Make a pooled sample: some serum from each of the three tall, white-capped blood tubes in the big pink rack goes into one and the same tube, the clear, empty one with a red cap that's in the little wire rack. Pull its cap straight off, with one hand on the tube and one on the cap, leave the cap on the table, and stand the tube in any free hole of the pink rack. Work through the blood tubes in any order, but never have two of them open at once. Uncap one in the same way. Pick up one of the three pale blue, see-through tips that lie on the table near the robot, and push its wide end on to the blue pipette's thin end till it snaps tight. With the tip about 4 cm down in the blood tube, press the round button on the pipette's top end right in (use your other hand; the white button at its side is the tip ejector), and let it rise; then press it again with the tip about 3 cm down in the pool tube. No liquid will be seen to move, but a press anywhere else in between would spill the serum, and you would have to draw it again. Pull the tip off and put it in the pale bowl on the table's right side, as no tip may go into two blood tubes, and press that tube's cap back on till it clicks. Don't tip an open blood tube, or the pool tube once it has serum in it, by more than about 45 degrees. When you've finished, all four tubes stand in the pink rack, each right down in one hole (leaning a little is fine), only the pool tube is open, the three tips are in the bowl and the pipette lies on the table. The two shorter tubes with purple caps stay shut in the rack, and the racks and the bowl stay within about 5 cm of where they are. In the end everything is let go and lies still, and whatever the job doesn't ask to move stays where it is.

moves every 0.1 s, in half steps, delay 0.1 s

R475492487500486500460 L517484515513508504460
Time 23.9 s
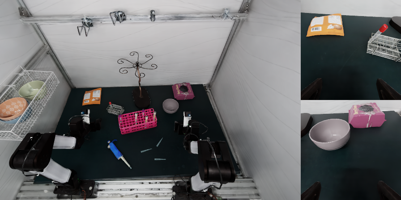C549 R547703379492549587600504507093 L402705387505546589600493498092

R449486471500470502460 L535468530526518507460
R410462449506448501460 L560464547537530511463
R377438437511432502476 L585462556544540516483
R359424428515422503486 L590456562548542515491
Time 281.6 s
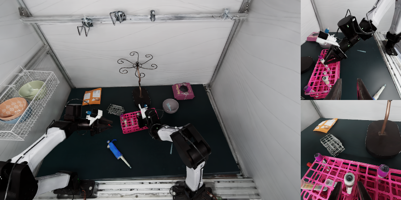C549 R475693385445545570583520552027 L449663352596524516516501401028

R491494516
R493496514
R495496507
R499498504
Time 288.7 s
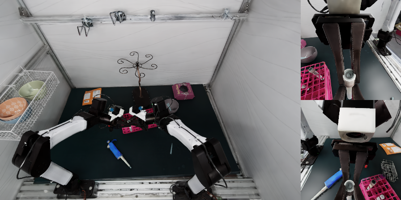C549 R469661349405530502501497600014 L473668355597523490490501401011

R485326476555492518490 L495536507490492512490
R482284463571490527490 L492550510489488518490
R478246451583484536490 L489566516484484524490
R487308456565486530490 L492552512487488519490
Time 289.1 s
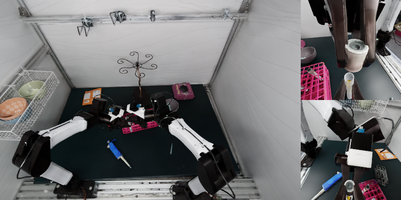C549 R468645346404526506501480598014 L473670354596524490490499400011

R494412481533494514490 L496526509494492511490
R498542523491500494490 L497506505501496504490
R499612545466504484490 L498496502502500498490
R504652550453504481490 L500490500505502495490
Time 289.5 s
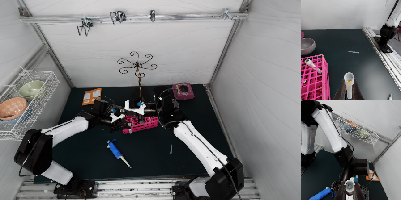C549 R467628341401515506499461592014 L472674355595529492493495400011

R508668549445506478490 L502484500507504493490
R509638537452506485490 L504482499508504490490
R509606527459504490490 L504480497510506488490
R507572517471502496490 L502480498508504490490
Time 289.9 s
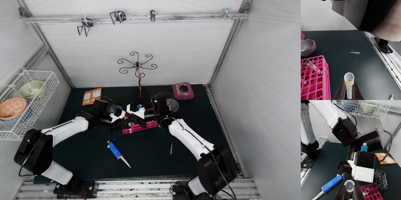C549 R468651346404527503499486599014 L473673355596528492493497400011

R505550515479500498490 L502478498506504491490
R502532512488500500490 L500480498507504493490
R500520510492500502490 L500482498505502493490
R500514510 L500484498503502495490
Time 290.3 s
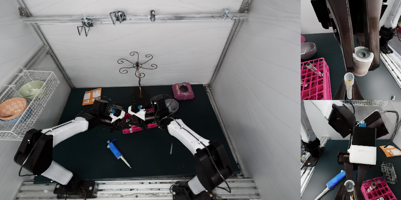C549 R469657347404529501500495600014 L473673355596526492492499400011

R500514510 L500484498503502495490
R502514510 L500484498
R502514510 L500484498
R502514508 L500486498
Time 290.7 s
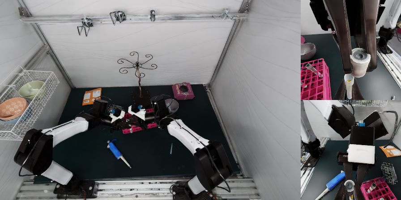C549 R469657347404528501500496600014 L473672355596525491491499400011

R501510504 L500488500
L500492500
hold
hold
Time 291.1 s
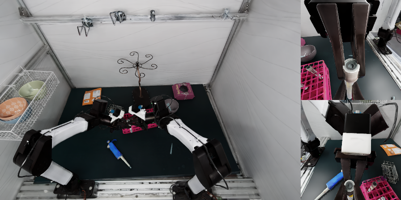C549 R469659348404528501500498600014 L473671354597524491490501400011

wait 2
R506484509500508498490
R511466516500516498490
R542464518500538498490
R571462518502560500490
R598468521506576501490 L502496510502496500490
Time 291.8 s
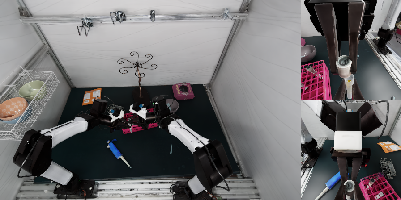C549 R470659350405530505505500600014 L473671354597524491490500400011

R605474534509584502490 L504494518504494499490
R607500564508590500490 L511496533504476499490
R611526584504592499490 L515500546502462502490
R615542595502594500490 L522506561500440502490
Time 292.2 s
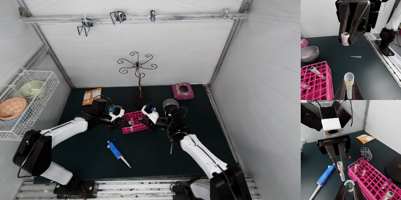C549 R485659353415531543545499590014 L474670357597523495495502400011

R620542598502594500490 L529510572498424500490
R621532596506594501490 L533510583498414498490
R623524596510594500490 L529506594497406496490
R618530593510592500490 L526500597499404494490
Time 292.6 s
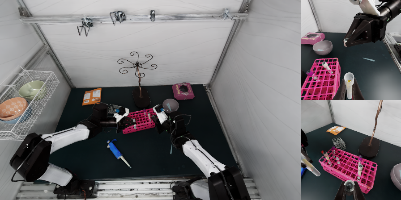C549 R500671366441536572578501563014 L479672362594525523523501403011

R616536591510588500490 L521504596499404494490
R604542581513576502490 L515514587499414496490
R595544575516564501490 L512522581497424496490
R577560560517546503490 L502524573502442498490
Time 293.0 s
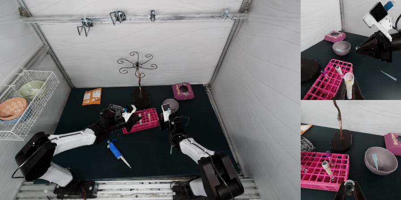C549 R514684379472540587595500531014 L485672370580525554556500417011

R561570551519532502490 L498522564505456497490
R547576540516522501490 L493528548504470497490
R536574536518514500490 L493534536504478499490
R525550534521510502490 L497522525504486499490
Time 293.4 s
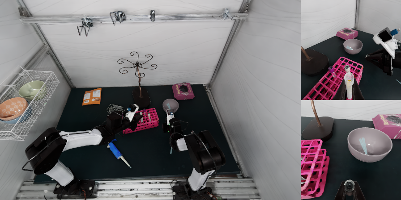C549 R522702385485543589598499517014 L485677376570526567569500428011

R520534531521508502490 L495516517504490499490
R511512524521506502490 L496512513502492500490
R506504521518504500490 L496512511502492500490
R507504513512504498490 L496516511500492502490
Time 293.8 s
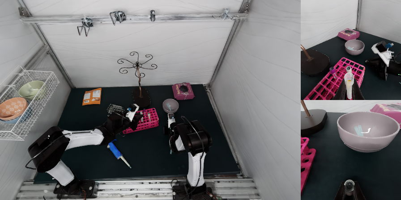C549 R525715387488541590599499514014 L486677378569524568571500429011

R508504509505504497490 L496516511500492502490
R507504507 L496516509500492502490
R507504505 L497512505
R507504505 L498504500
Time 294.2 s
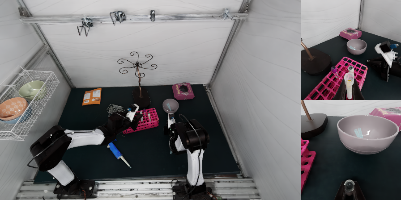C549 R525715388487536592599499514014 L485679379567524571573500431011

R507504505 L500504498
R507504505 L498506498
R505504505 L498508498
R507504503 L500506498
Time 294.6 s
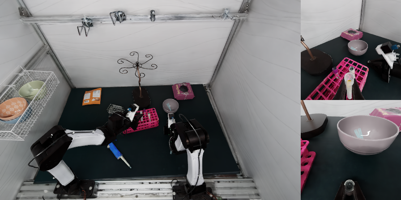C549 R525715389487536593599499514014 L485679379566523572574500432011

R504504501 L500504498
R504504499
R504504499
R502504498
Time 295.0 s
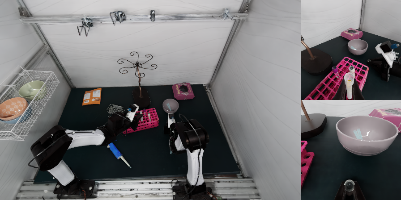C549 R526715389488536593599498513014 L485679379566523572574500432011

R502504498
R502504498
R502504498
R502504498
hold
R502504498
hold
R500502498498500500521 L500504500
R502502498498500500521 L500506500
R500502498498500500517 L500506502
R495502497 L500506502
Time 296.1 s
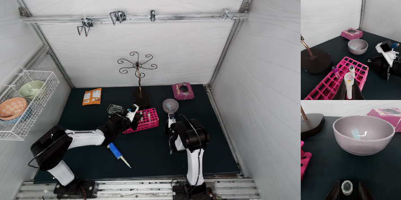C549 R527715389490536593599498511033 L485679379566524572574500432011

R495506495 L500512502
R495510495494498499500 L500518502
R497494484494498499500 L501528504
R500476478491498498500 L503530504
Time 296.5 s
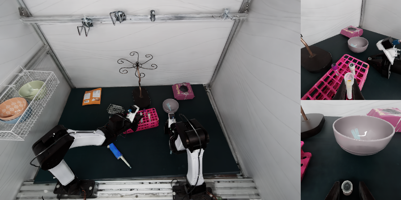C549 R527715389490536593599498511033 L485683379565526571574501432011

R502446467491498498500 L503536505502500500490
R501414463 L503540505502500500490
R496380472507498503500 L504538507
R491368477513498504500 L503534505502500500490
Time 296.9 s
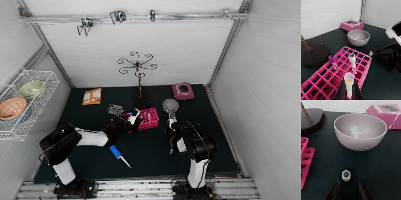C549 R528709384491543590599497512033 L485692379565529570574501432011

R490392482511498504500 L503524505
R488420482509498502500 L503514505
R490454490507498503500 L501504506505500497490
R489466498507498503500 L501498504
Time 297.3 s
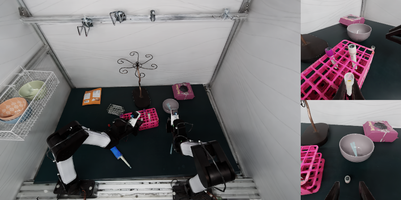C549 R528695381491540591599497512033 L485697379564530570574501432011

R489466504511498504500
R487460509513498505500
R486452511518498507500
R486450513520498506500
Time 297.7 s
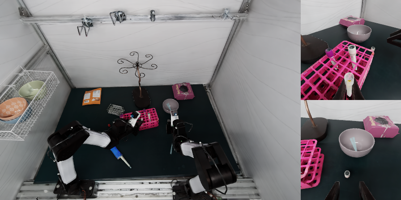C549 R528697379491544589599496512033 L485697379565529571574501432011

R488450513520498506500
R493458514515500505500
R496470511511500504500
R497482507507500503500
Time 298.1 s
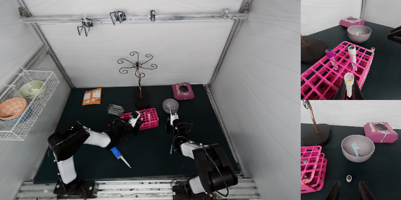C549 R527693380490540591599497512033 L485697379565529571574501432011

R499488506
R499492504
R499496504
hold
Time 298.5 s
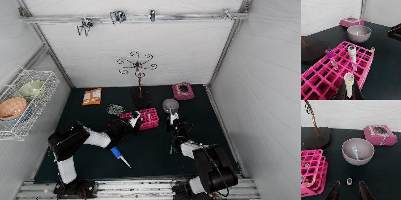C549 R527691381490537592599497512033 L485697379565528571574501432011

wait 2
R500504498
R500504498
R500504498
R500504498
R500504498
R500504498
hold
R500504498 L500502500500500500516
L500502500500500500516
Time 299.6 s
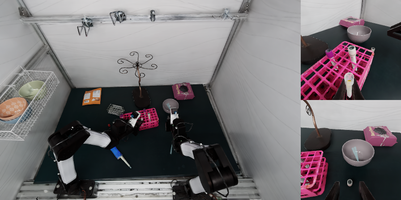C549 R527690381490536593599497512033 L485697379565528571573501432012

R502504498 L500502500500500500514
R502504500
hold
hold
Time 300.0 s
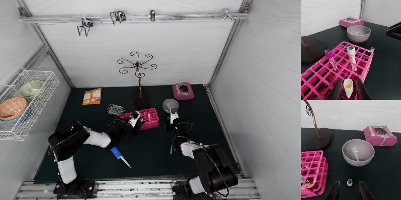C549 R527690381490536593599497512033 L485697379565528570573501432026

R502504498 L498506500498500500500
L498510498496500503500
L497492496
L495474495
L470464473496498503500
L448454453494496501500
L431452442487486498534
L430454445481478498534
